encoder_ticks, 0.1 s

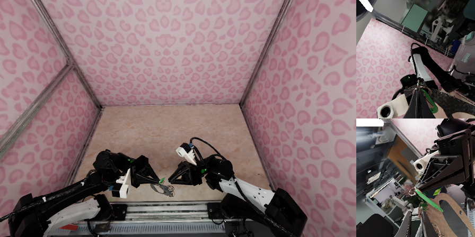R joints 43 58 22 77 -68 85, 52 -42 332, -43 87 25, 54 47 -70, 13. L joints -48 57 32 52 69 39, 47 17 349, -48 -86 16, -46 9 -88, 1. Camera -118 -65 885, 64 0 -77, -1 -100 -1
2540,2710,2302,2927,1278,3019,13,1502,2699,2415,2640,2836,2486,1

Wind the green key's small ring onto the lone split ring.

2522,2671,2327,2784,1266,2891,14,1513,2686,2394,2636,2805,2419,0
